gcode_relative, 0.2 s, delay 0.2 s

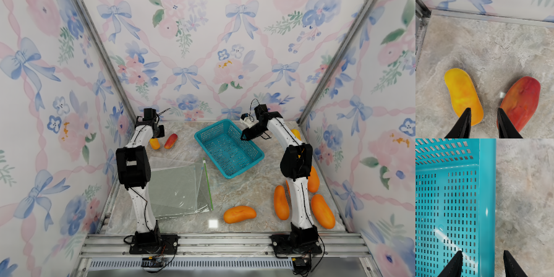R 532 -149 98, 24 39 -89, 55 -81 -21, 46. L 553 372 111, 56 10 -82, 15 -99 -2, 32. Camera -113 73 882, 63 0 -78, 0 -100 0

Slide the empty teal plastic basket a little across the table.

T1 G91 G1 X0.5 Y0.8 Z-0.5 A0.0 B0.0 C0.0 S45.6
T2 G91 G1 X0.9 Y-14.1 Z3.1 A0.7 B-3.6 C-7.1 S31.6
